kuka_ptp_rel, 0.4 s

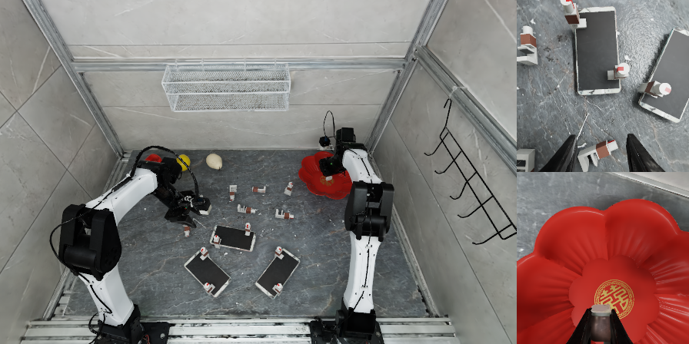R joints -5 133 116 -46 -10 -21, 564 -333 77, 45 13 -88, 30 -95 2, 17. L joints -12 107 85 -69 29 94, 323 155 110, -12 -46 -88, -97 26 0, 43. Camera -122 -57 879, 65 0 -76, -1 -100 0

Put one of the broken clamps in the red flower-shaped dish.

R: PTP_REL {A1 0.07, A2 1.00, A3 -4.97, A4 3.81, A5 -0.46, A6 0.46}
R: GRIP(0.0)
L: GRIP(43.5)
